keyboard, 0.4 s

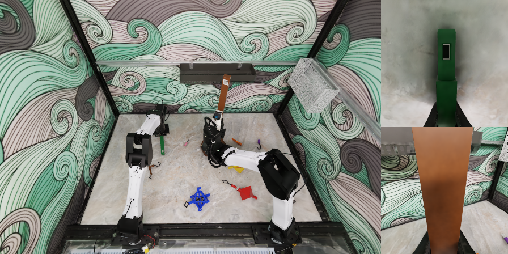R 146 635 599, 36 1 93, 93 0 -36, 28. L -178 862 677, -5 97 25, 99 1 15, 20. Camera 876, 0 76 65, 100 -1 0

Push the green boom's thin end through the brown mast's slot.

R> x28 L> d11 r52 s7 e1 l3 x20
